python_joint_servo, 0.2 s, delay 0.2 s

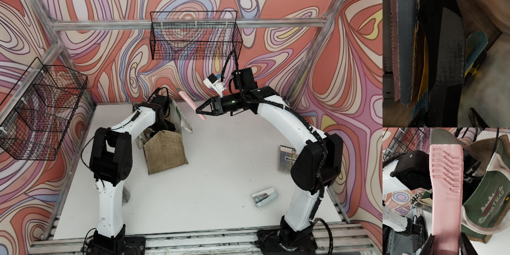R joints 21 107 102 -39 -57 8, 391 -11 298, 8 92 -38, 65 -33 -68, 28. L joints -19 123 100 -55 7 -70, 431 130 71, 16 -18 -97, 75 -61 24, 48. Camera -110 46 827, 62 -3 -78, -5 -100 0
right.servo_j([0.360, 1.867, 1.772, -0.676, -0.989, 0.136])
right.gripper.move(0.028)
left.servo_j([-0.332, 2.145, 1.749, -0.954, 0.125, -1.227])
left.gripper.move(0.048)

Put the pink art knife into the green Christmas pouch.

right.servo_j([0.360, 1.867, 1.773, -0.676, -0.989, 0.136])
right.gripper.move(0.017)
left.servo_j([-0.307, 2.102, 1.896, -1.139, 0.183, -1.125])
left.gripper.move(0.049)
